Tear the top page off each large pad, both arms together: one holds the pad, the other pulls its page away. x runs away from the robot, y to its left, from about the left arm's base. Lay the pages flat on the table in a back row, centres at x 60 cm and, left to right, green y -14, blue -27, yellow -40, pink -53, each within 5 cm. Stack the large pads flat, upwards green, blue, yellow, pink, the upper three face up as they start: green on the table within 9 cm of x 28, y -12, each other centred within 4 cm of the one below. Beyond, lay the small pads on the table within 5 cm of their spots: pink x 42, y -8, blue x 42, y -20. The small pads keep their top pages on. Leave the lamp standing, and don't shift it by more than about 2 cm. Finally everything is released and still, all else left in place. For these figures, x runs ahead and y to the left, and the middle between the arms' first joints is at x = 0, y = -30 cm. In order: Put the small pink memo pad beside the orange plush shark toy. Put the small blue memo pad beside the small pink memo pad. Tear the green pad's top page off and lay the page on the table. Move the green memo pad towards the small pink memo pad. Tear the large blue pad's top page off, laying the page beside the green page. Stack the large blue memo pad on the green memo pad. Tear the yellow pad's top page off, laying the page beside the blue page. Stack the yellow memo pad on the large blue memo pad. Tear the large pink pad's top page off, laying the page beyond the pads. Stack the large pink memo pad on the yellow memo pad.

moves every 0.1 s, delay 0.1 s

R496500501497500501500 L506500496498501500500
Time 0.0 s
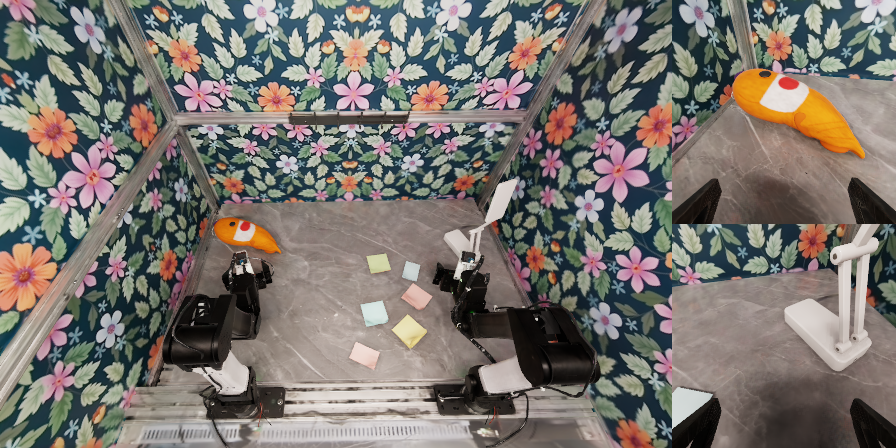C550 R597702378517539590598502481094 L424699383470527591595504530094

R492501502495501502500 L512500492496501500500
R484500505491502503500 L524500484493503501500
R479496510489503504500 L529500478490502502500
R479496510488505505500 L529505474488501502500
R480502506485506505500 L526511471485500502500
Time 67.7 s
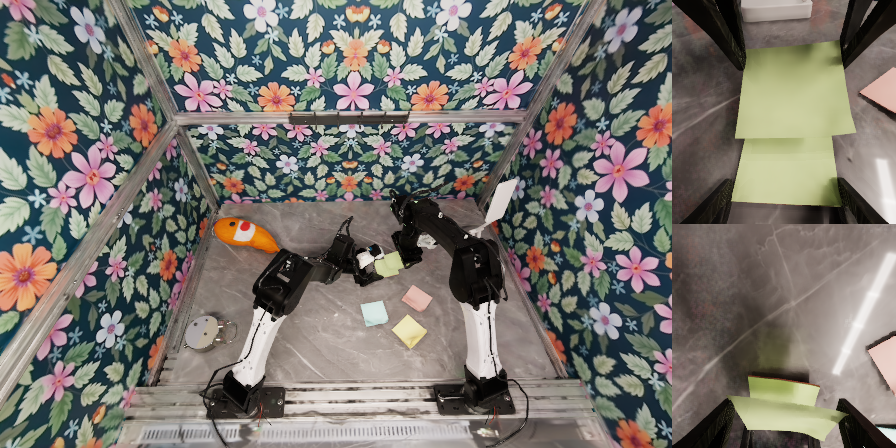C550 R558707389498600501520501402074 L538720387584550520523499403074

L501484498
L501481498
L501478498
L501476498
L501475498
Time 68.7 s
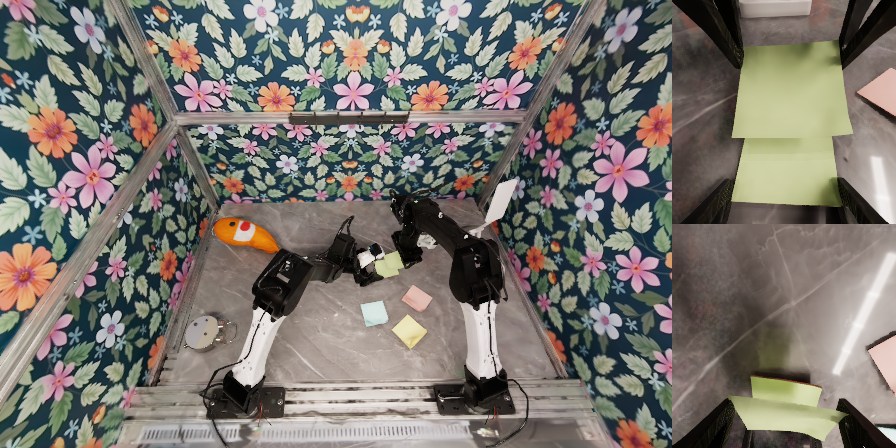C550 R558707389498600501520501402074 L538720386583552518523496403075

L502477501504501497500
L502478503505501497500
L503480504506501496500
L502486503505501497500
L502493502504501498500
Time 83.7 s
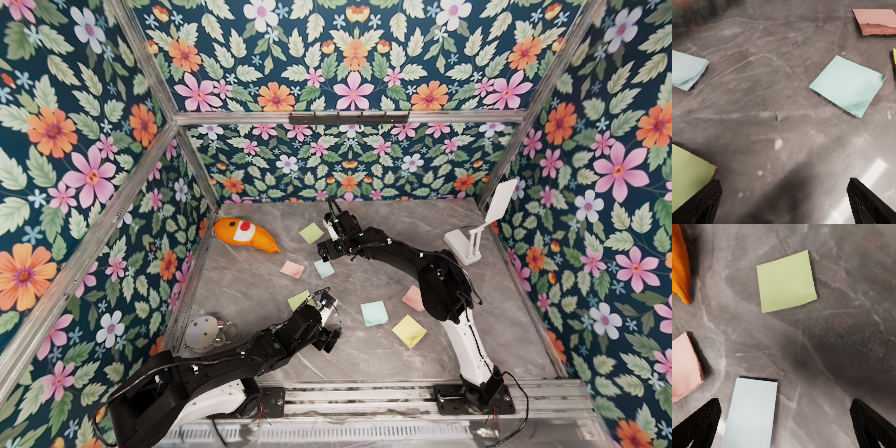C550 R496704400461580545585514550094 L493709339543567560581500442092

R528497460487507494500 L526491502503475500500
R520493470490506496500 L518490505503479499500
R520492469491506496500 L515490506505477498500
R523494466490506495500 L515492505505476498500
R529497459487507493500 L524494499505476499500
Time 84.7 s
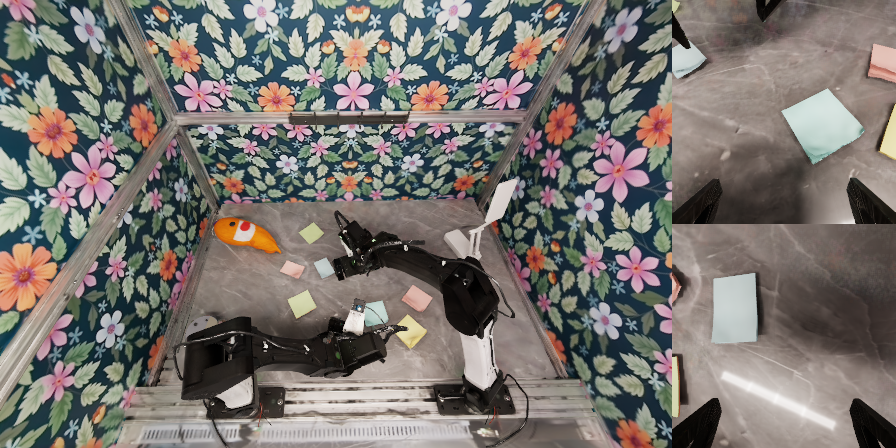C550 R513704374477594524593514535094 L516707333518566573597502474092

R524497466490506493500 L511496499508481500500
R525499463489507493500 L511497498509480501500
R530501457487507491500 L519498496510480502500
R524498465490506493500 L512498496509484502500
R524500466489507492500 L507500496511483503500
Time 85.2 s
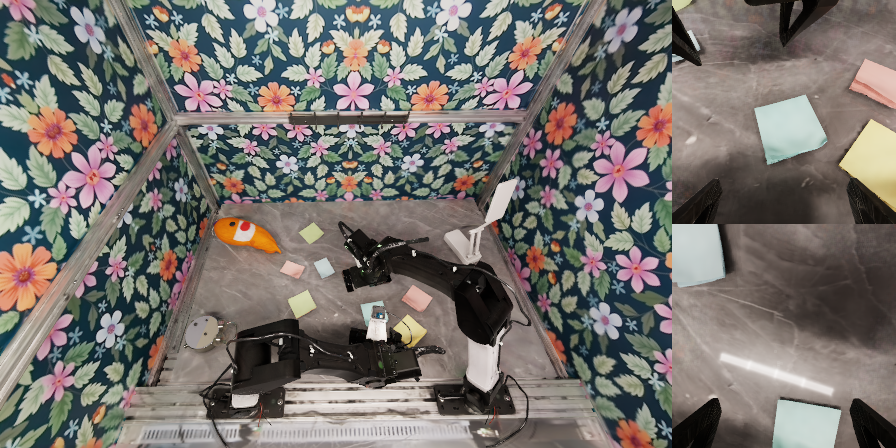C550 R521705362486598514596510527094 L528708329506563577600499492092

R523503467488508491500 L504501498512481503500
R523505467487507491500 L507502499513482503500
R520507472488507491500 L500505499513484504500
R516509477489506491500 L493504500513485505500
R511507483491505493500 L490502507512489505500
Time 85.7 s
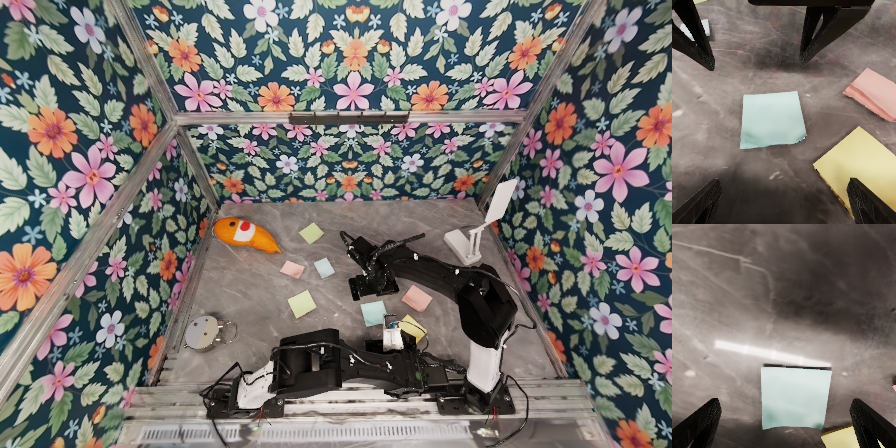C550 R526707354494600504598505519094 L533711327491558581599498513092

R509508486493503494500 L488501511510493505500
R507507489494502495500 L487497514509497505500
R506507491495501496500 L490496515508498505500
R506507491495501496500 L490497516507499506500
R506507491495501496500 L493496516506500505500
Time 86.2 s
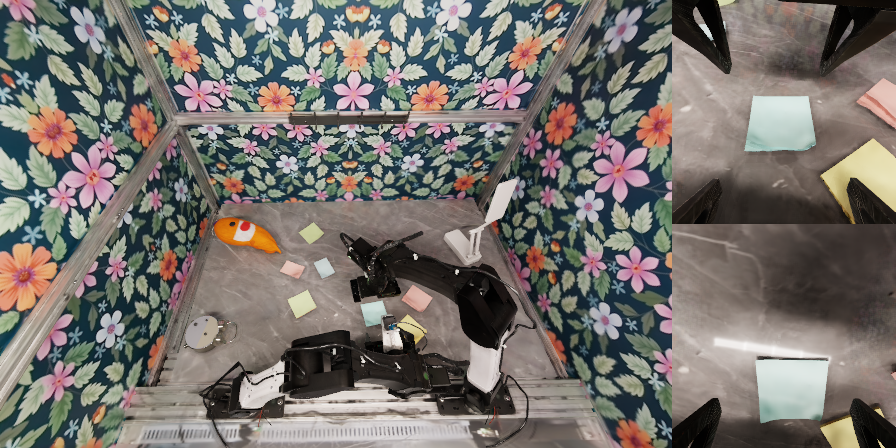C550 R527707353495600502599505516094 L532712330486555582598497519092

R506507491495501496500 L494496512506501505500
R505507492495500496500 L495495512506501505500
R504505494497500497500 L496493512506501505500
R502502496 L496492511506501505500
L495492508506501505500
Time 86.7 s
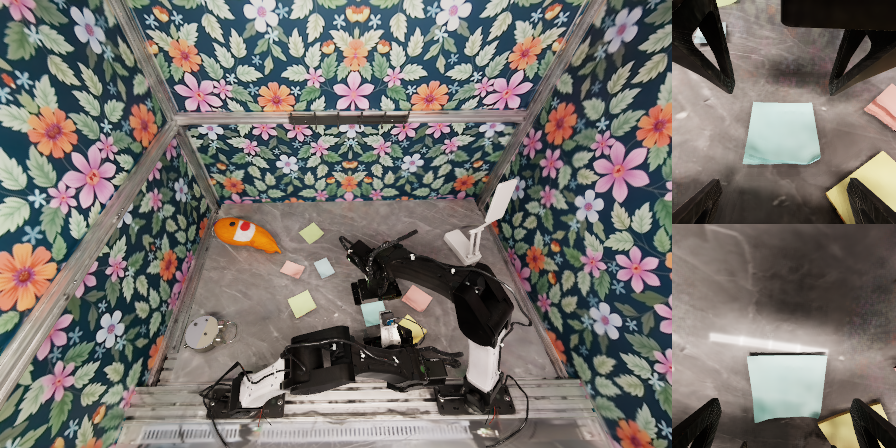C550 R528709351498600498599502516094 L531714333485555582598497519092

L495491506506501505500
L495491505506501504500
L496491505506501504500
L496491505506501504500
L497491504505501504500
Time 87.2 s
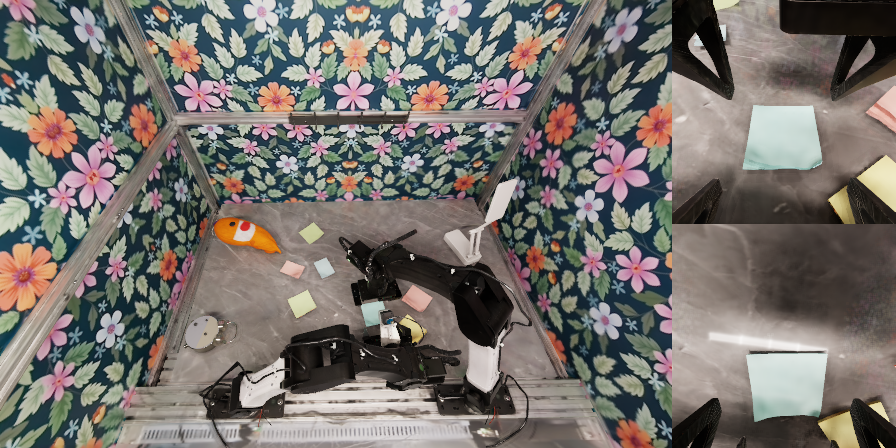C550 R528709351499600498599502516094 L531713334485553584598498519092

L496493503504501503500
L497495502502500503500
L498497501
L499498500
hold
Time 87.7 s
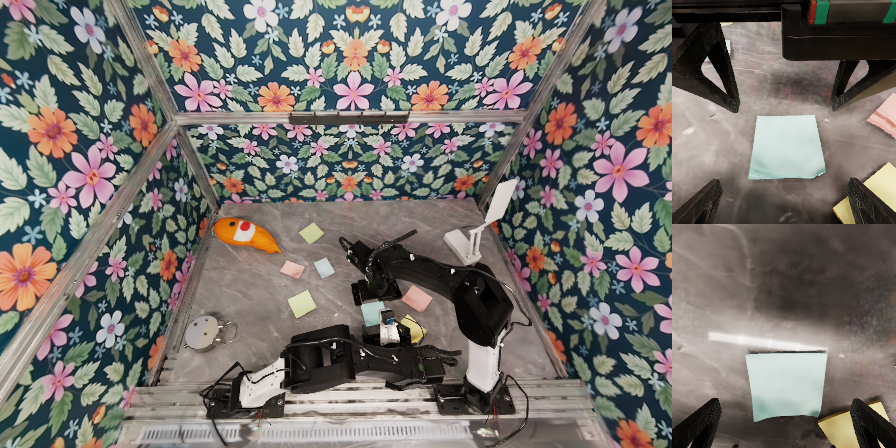C550 R528709350499600498599502516094 L529712335483549586598502518092

L502499500
L503499500
L503499500
L502500500
hold
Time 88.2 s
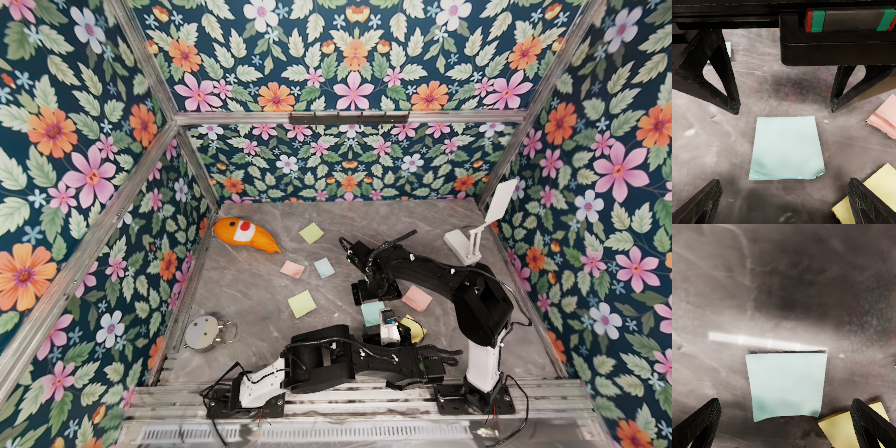C550 R528709350499600498599502516094 L530711335484549586598501518092

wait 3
R500503502 L500504503
R500507502 L500507506
R499513503500499500500 L499513510
R499517503 L499518511
R499518504 L498520509
R500519503500499500495 L499520506500501502495
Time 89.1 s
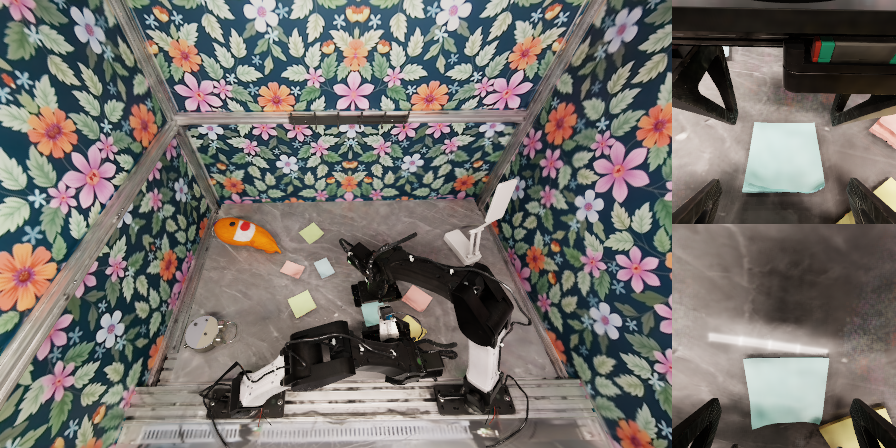C550 R528712350498600498599502516094 L530713338483550585598498520092

R499518503499499500495 L499521504500501502495
R499518503499499500494 L498522503499501503494
R499516504 L496524502499501505500
R500516503 L495525502499501505500
R501515502 L495525500499501505500
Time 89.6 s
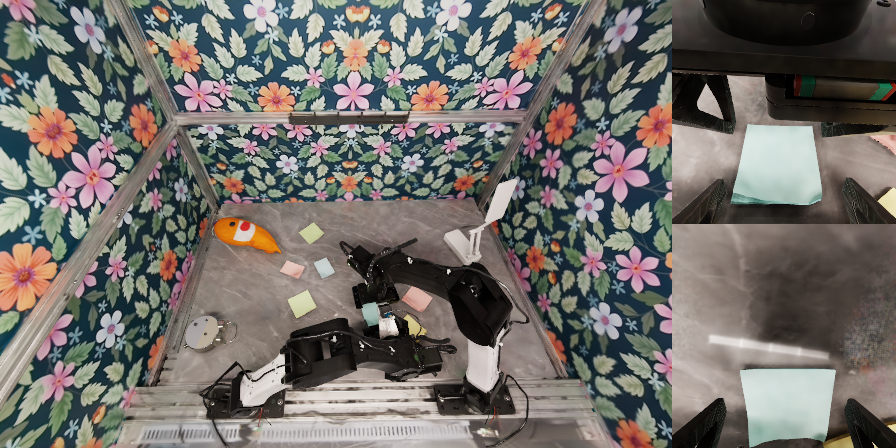C550 R528715351497600499599503516086 L531715340484550585598495520086

R501514501 L495523499499501505500
R501514501 L496521499499501505500
R501513502 L495519499499501505500
R502513501 L495518499499501505500
R502512501 L495517499499501505500
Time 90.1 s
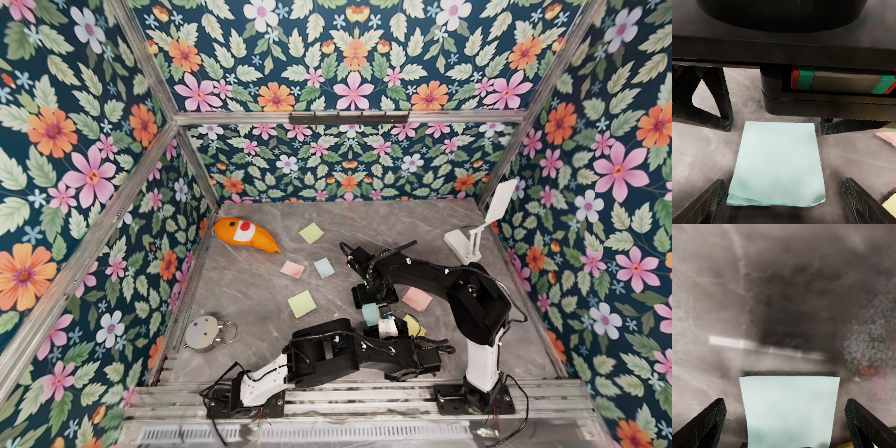C550 R528716351497600500599503516086 L531716340485550585598495520086

R502511501 L495517499499501506500
R502510501 L495515499499501505500
R502510501 L497509499500501503500
R501508500 L498504499
R500504500 L498504499
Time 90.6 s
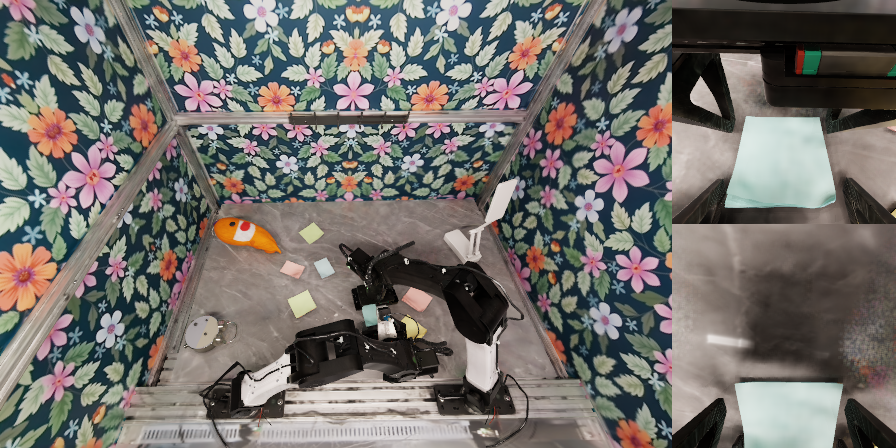C550 R528719351498600498599502517086 L530719340484548586598498520086

L498504499
L498504498498501502500
L498504498
L498504498
L498504498497500502500
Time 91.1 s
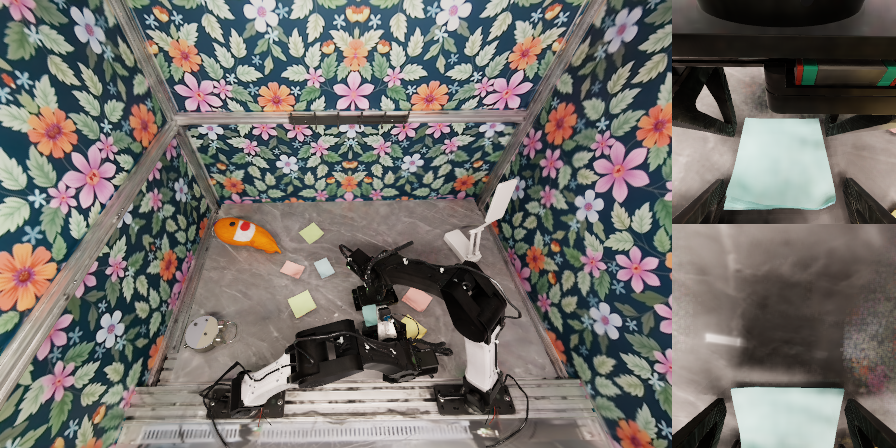C550 R528719351498600498598502517086 L530719341484547587598498519086

L498504498497500502500
L498504498497500502500
L498504498497500502500
R500500500500500500495 L498503498498500502495
R500500500500500500495 L498503499498500502495
R500500500500500500495 L498503499498500502495
R500500500500500500495 L498503499498500502495
R500500500500500500495 L497503499498500502495
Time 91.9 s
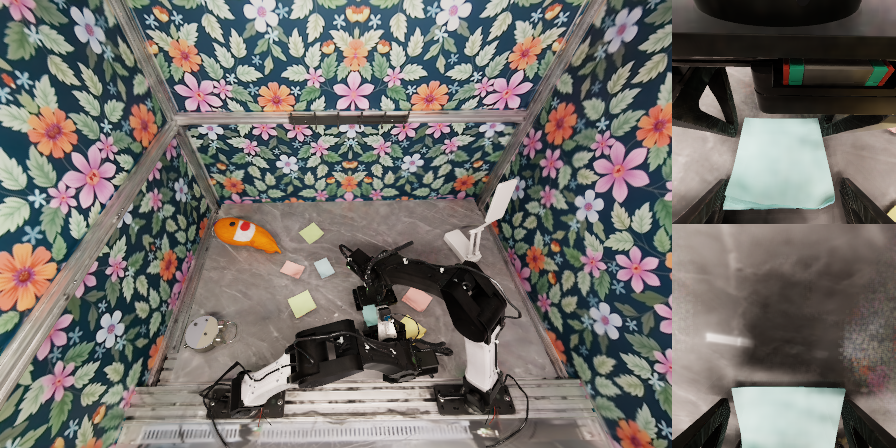C550 R528719351498600498598502517079 L530719341484548586598498519081

R500500500500500500495 L497503499498500502495
R499500500500500500495 L497502499499500502495
R499500500500500500495 L497503499499500502495
R499500500500500500495 L497503499499500501495
R499500500500500500495 L497502499499500501495
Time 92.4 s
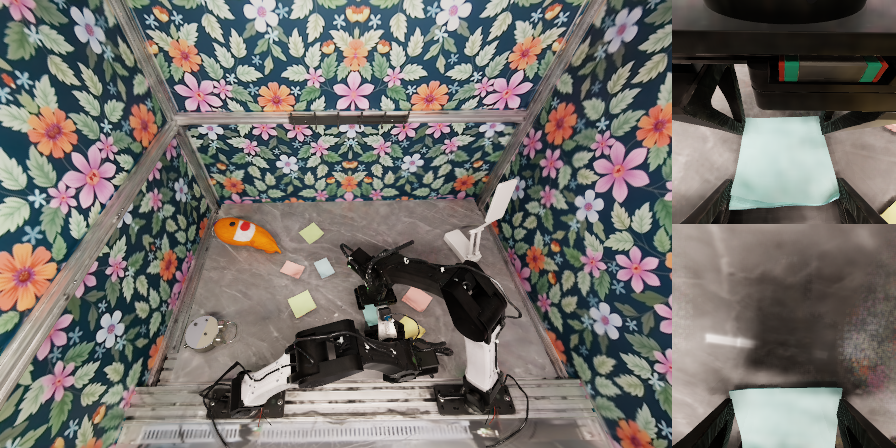C550 R529719351499600498599502517074 L530719340484548586598498519074

R499500500500500500495 L497502499499500501495
R499500500500500500508 L497503499499500501495
R499498500 L497503499499500501508
R499496500 L497502499
R499493499 L497502499
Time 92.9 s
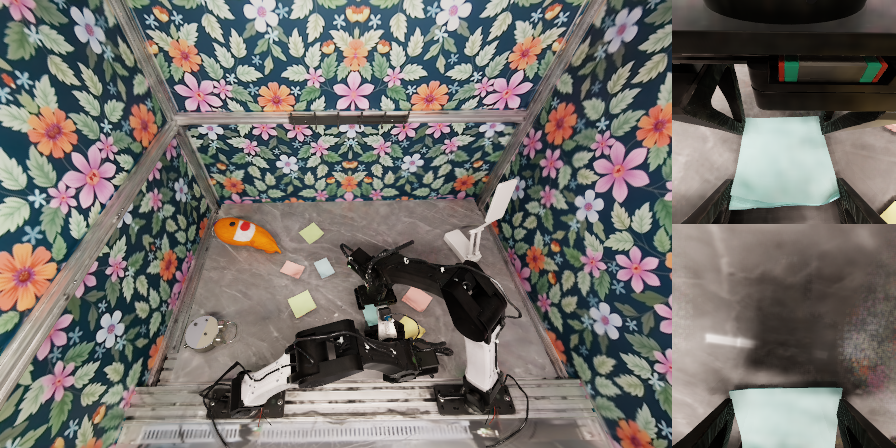C550 R529719351499600498599502517074 L530719340484548586598498519073

R499490499 L497503499
R499489499 L497502499
R499487498 L497502499
R500486498 L497502499
R500487498 L498503499
R499488498 L497503499
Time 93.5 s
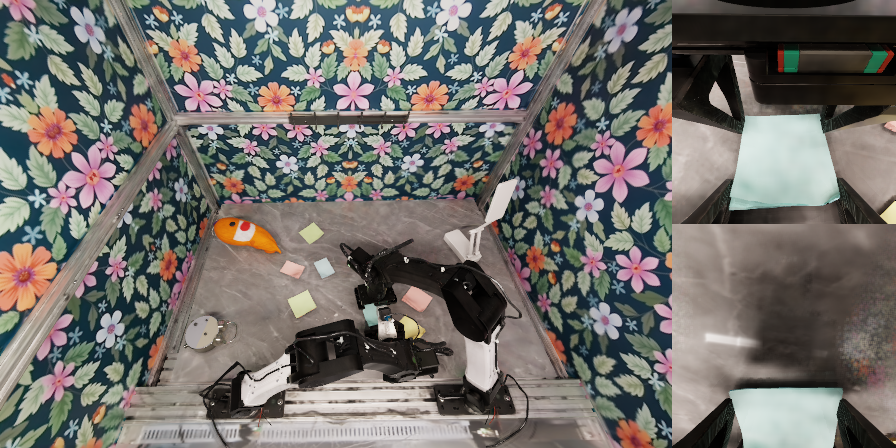C550 R529718351499600497599502517074 L530719340484548586598498519073

R499489498 L497503499
R499489498 L497503499
R499489498 L497503499
R500489498 L497503499
R500490498 L497503499
R500491498 L498503499
R500492498 L498503499
